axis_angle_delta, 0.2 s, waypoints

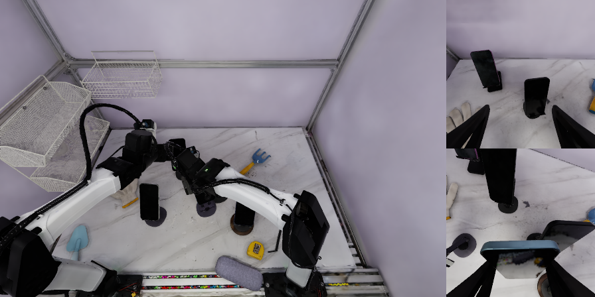R 315 16 165, 53 15 -83, 35 -93 6, 71. L 431 176 221, 84 -5 -54, -4 -100 2, 92. Camera -57 -62 795, 64 -1 -77, -1 -100 1

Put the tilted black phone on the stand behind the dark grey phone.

right position: -0.2 -0.1 -0.1; rotation: -0.68 0.73 0.08 0.6; gripper: 5.7
left position: 0.0 0.0 -0.3; rotation: 0.49 0.87 0.10 0.5; gripper: 9.3
